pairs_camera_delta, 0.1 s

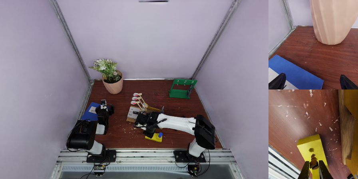R 112 322 796, 2 61 79, 50 -69 52, 14. L -247 139 917, -18 -54 82, 98 -8 16, 86. Camera 884, -1 -64 -77

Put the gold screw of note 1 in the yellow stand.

R: position x=-2 y=+2 z=+1 rotation rx=-0.4 ry=-0.1 rz=-0.6 grip=-14 | L: position x=+0 y=+0 z=+0 rotation rx=+0.0 ry=+0.0 rz=-0.1
